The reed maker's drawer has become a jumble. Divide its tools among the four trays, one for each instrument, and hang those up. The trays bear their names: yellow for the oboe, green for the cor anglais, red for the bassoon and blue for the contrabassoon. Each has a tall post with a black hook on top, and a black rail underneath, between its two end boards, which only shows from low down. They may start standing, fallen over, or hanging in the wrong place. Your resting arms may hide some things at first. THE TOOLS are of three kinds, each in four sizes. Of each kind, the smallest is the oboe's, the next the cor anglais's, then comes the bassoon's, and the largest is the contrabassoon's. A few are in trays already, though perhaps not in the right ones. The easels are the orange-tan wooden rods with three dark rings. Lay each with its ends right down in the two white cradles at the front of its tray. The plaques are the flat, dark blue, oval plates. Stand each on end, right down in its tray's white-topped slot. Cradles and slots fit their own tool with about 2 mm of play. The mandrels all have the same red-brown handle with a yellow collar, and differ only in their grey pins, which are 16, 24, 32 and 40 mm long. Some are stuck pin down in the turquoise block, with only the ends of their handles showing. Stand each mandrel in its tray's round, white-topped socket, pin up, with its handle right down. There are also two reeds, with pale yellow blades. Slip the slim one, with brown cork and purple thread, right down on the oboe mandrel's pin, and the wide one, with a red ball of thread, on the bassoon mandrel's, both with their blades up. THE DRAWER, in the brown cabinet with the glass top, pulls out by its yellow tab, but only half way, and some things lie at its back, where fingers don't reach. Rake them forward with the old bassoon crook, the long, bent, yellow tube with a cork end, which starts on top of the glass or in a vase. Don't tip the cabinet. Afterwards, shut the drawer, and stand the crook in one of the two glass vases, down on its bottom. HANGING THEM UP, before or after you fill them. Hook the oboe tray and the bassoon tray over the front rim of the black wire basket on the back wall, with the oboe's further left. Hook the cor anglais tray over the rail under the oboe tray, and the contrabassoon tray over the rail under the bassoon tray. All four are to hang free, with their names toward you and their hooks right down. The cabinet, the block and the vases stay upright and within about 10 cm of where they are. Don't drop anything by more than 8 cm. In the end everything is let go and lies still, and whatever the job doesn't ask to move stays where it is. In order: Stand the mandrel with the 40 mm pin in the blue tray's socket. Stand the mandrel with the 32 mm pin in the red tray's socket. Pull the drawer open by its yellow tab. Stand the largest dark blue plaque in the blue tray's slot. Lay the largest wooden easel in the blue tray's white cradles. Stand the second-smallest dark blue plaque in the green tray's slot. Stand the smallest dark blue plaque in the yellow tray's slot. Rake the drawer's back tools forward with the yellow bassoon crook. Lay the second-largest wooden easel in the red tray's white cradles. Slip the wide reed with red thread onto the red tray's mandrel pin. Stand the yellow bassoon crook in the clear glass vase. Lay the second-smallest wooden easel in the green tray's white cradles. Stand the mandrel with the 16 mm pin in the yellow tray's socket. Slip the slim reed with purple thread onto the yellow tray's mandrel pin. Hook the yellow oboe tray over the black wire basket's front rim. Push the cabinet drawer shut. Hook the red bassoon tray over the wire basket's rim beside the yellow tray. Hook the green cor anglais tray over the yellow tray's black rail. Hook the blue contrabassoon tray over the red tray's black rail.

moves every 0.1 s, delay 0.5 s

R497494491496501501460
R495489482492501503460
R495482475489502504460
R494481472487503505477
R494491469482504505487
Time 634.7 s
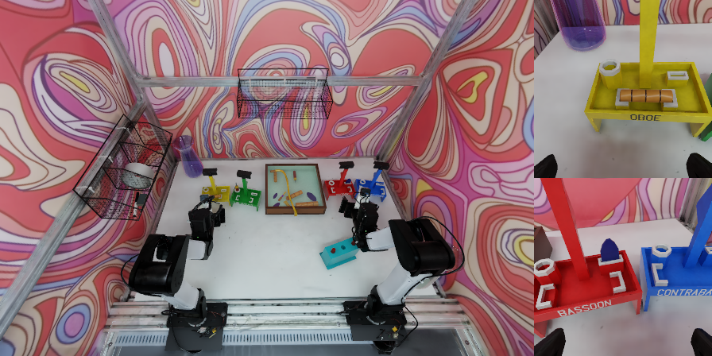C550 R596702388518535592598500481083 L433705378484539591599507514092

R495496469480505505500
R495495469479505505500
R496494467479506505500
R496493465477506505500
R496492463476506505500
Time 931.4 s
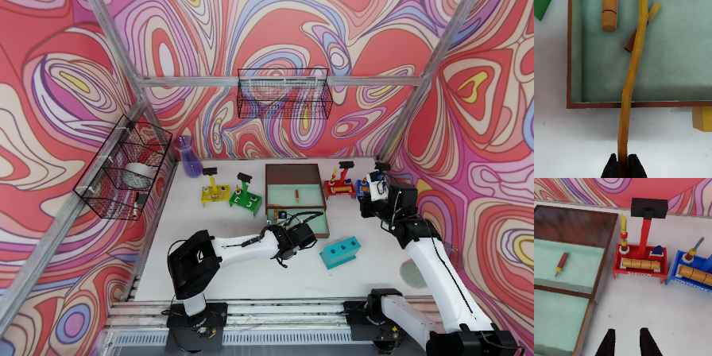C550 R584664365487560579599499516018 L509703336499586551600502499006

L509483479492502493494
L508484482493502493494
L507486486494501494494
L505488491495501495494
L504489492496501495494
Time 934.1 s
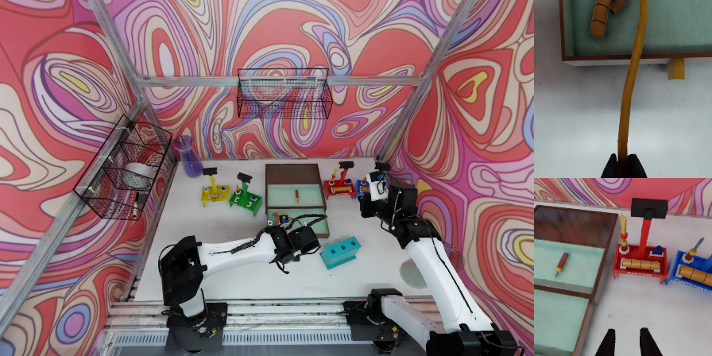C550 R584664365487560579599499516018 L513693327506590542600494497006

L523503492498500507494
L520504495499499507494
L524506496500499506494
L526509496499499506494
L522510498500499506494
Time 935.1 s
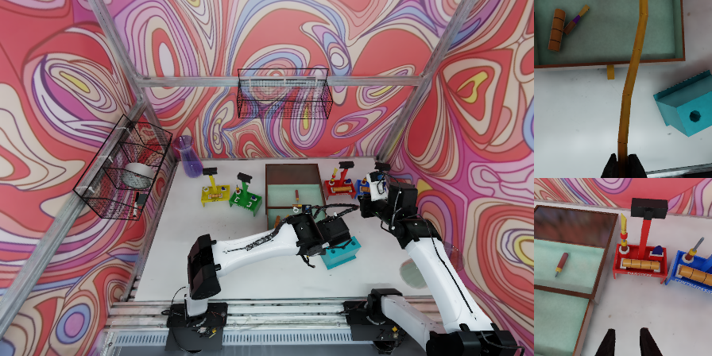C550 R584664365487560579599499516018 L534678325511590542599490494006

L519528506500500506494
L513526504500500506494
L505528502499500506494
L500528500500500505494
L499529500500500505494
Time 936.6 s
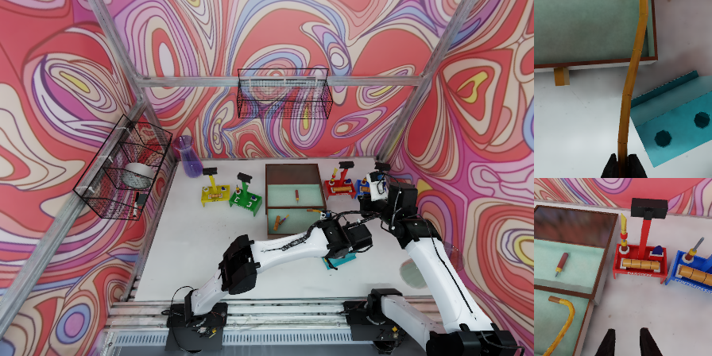C550 R584664365487560579599499516018 L547690327508591541600494493006

L499511500
L498511500
L498510500
L499508500
L500506500
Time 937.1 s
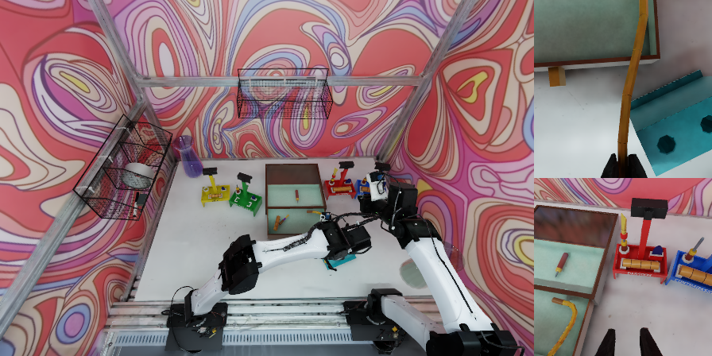C550 R584664365487560579599499516018 L547693327508591541600494493006

L500505500
L500505500
L499505500
L499504500
L499502501
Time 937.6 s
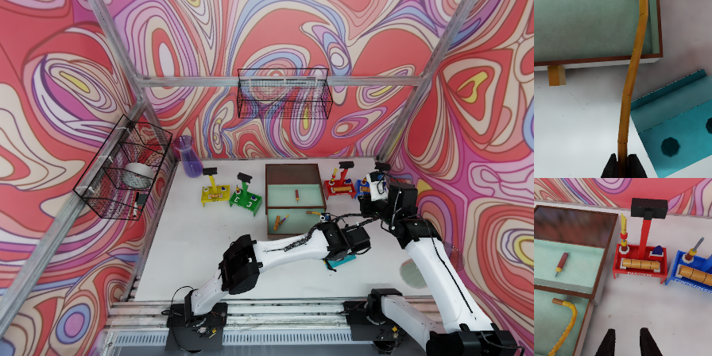C550 R584664365487560579599499516018 L547694327507591541600495493006

hold
hold
hold
L506499504500500497494
L511498507499501494494
L508505516501501496494
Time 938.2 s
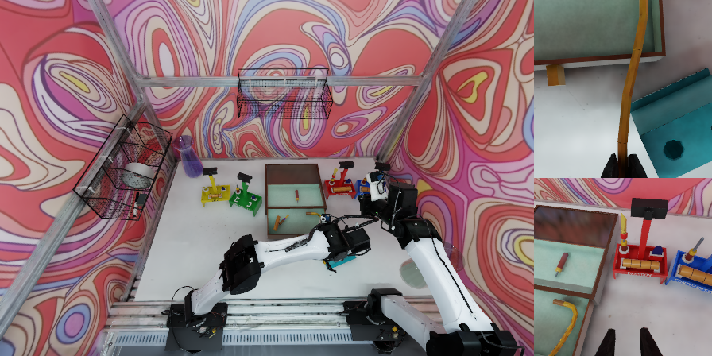C550 R584664365487560579599499516018 L547695327506591541600496493006

L504511524503501498494
L499515532505500500494
L496515538506500501494
L500509543508500499494
L504503546509500497494
L502506544509500499494
L499511541509501501494
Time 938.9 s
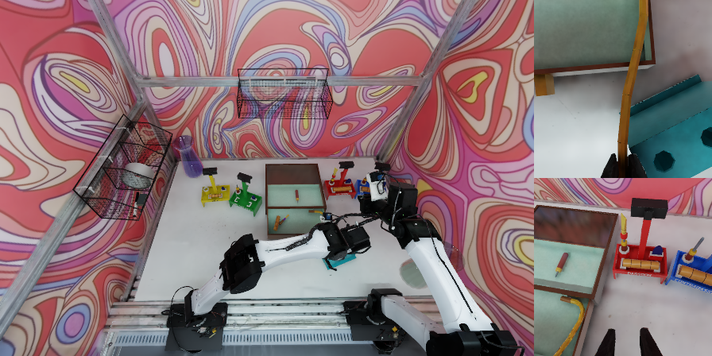C550 R584664365487560579599499516018 L548699332508590543600495492006

L496512539508501502494
L496511540507501502494
L496506541505500500494
L495504541504498499494
L497500529
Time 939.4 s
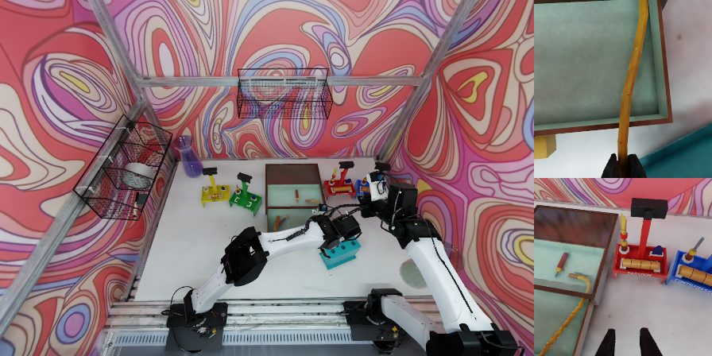C550 R584664365487560579599499516018 L548703345508586551600496492006

L500498518
L506492510502501496494
L511488509502502494494
L502489509502502494494
L493490508502501495494
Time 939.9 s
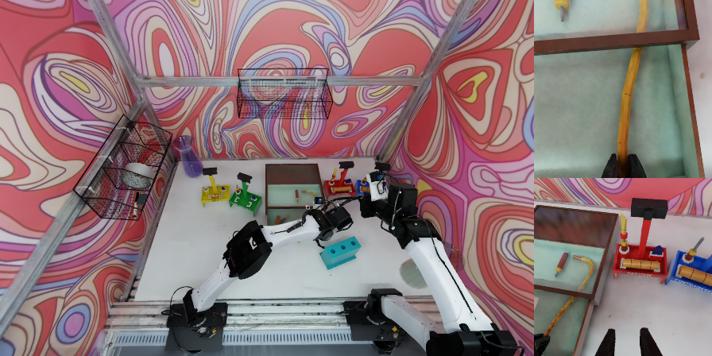C550 R584664365487560579599499516018 L545707359504583556600499494006

L484490507501501495494
L478486505500500495494
L472489504498499497494
L472492502497499498494
L481492499497499498494
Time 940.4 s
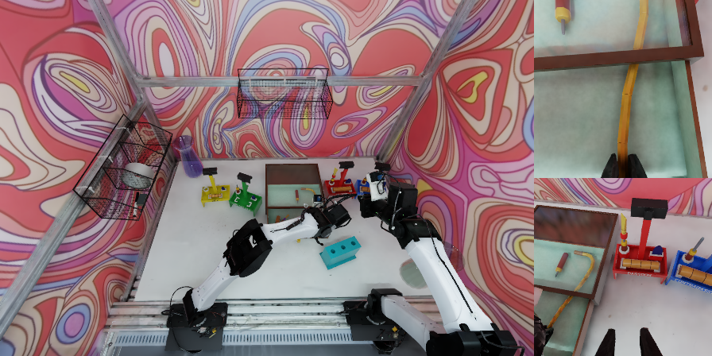C550 R584664365487560579599499516018 L545709360506581558600499492006

L488491497497499497494
L493490487496499497494
L493490478494499497495
L493489469493499498494
L494488464491499498494
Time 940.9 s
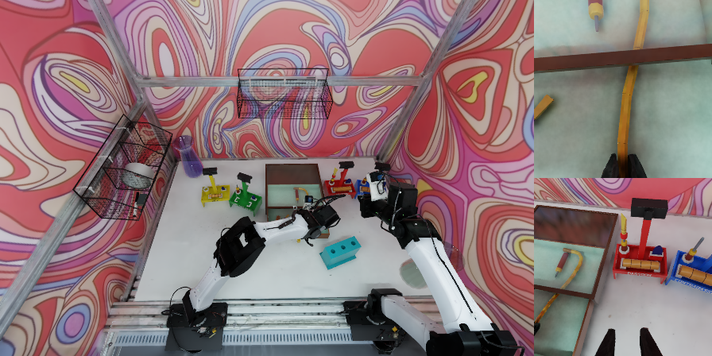C550 R584664365487560579599499516018 L535710361504581558600501493006

L495487459490500498494
L493487459488500498494
L495484462488499497494
L498480465489499495494
L498481464489499495494
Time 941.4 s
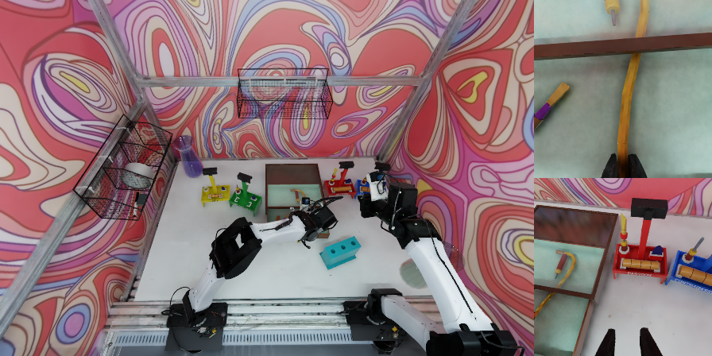C550 R584664365487560579599499516018 L533709354502583556600502494006

L498482462489499496494
L497483461489499496494
L496484461489499497494
L496485470491499497494
L495486472490499497494
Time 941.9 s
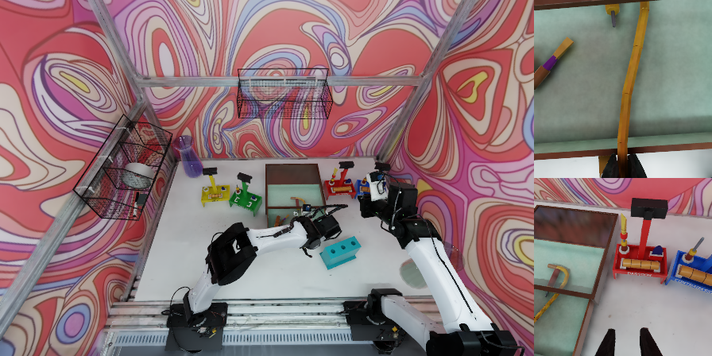C550 R584664365487560579599499516018 L532706345502586551600501494006

L494486475490499497494
L494485474490499497494
L495486476490499497494
L500482476490500495494
L505477476491500493494
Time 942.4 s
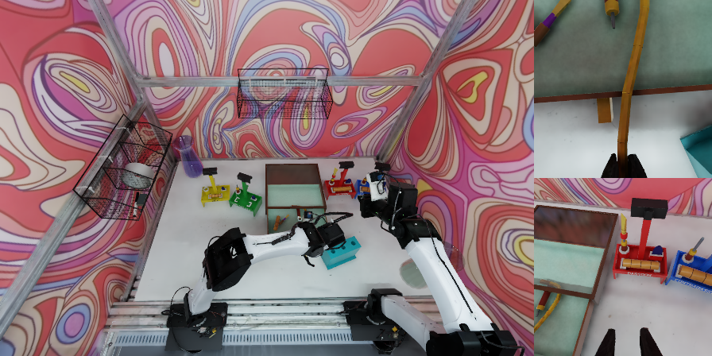C550 R584664365487560579599499516018 L532703335503589545600500493006

L505479478491500494494
L504481481492500494494
L503484486494500495494
L501485489494500495494
L501485490495500495494
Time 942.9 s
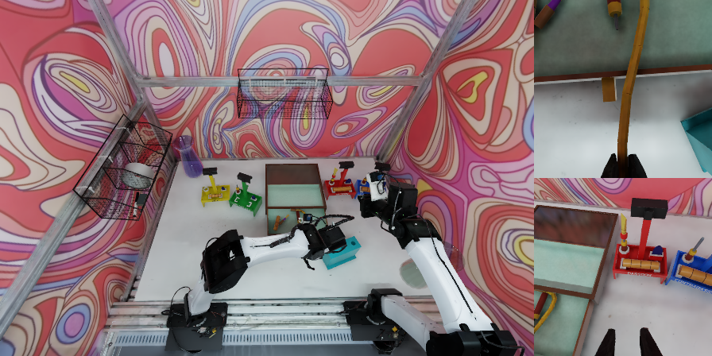C550 R584664365487560579599499516018 L531701331502591542600500494006

L501486490495500495494
L501487492496500495494
L502491495497500497494
L502495499
L502498501
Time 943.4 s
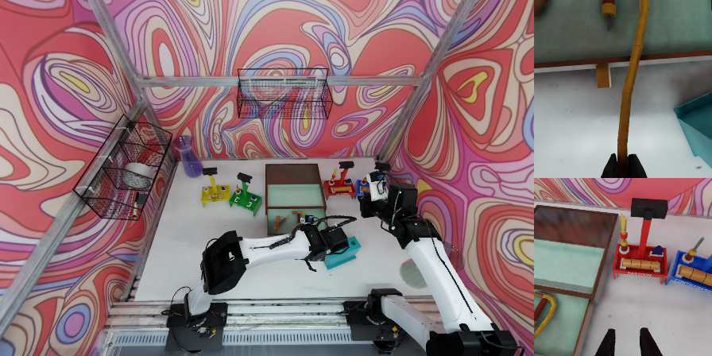C550 R584664365487560579599499516018 L532700328504592539600499493006

L501500502
L500500503
L500500503
L500500503
L500500503
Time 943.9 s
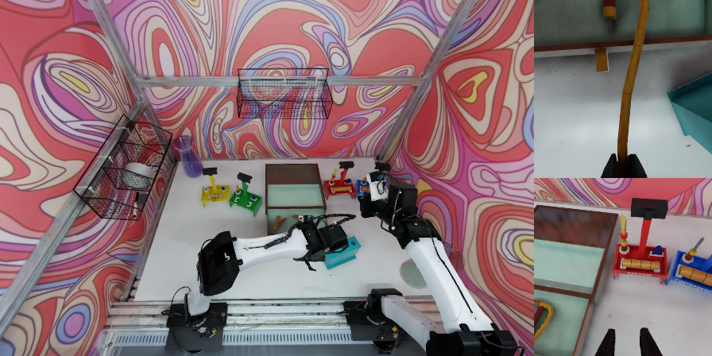C550 R584664365487560579599499516018 L532697325507594534600495494006

L500500503
L500500503
L500500503
L500500502
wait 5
R492488495497500505509 L500499502
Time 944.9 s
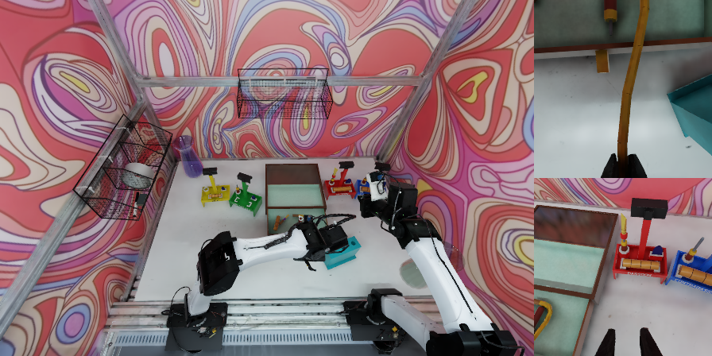C550 R584664365487560579599499516018 L532697325507594535600495494006

R484476491494501511509 L500498504501500500494
R482471489493502513505 L500497505
R477473485489502517500 L500481504
R475481481484502520500 L500466503
R472484480481503523500 L494456503504504494494
R470485480480503524500 L484457503507508490494
R468490482480503525500 L475462502508510487494
